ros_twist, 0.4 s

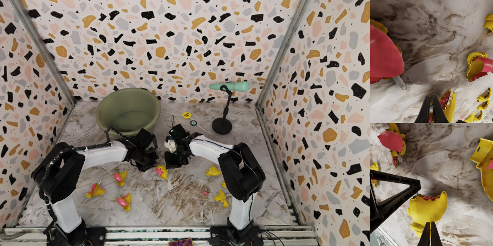R 272 -28 60, -2 49 -87, 32 -82 -47, 1. L 298 32 36, 18 -40 -90, 42 -80 44, 4. Camera -161 -72 876, 65 -4 -76, -2 -100 3

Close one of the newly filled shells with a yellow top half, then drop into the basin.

right_twist: {linear: {x: -0.004, y: 0.001, z: 0.000}, angular: {x: 0.00, y: 0.01, z: 0.01}}
right_gripper: {position: 0.002}
left_twist: {linear: {x: 0.000, y: -0.002, z: 0.002}, angular: {x: 0.00, y: 0.00, z: 0.00}}
left_gripper: {position: 0.000}
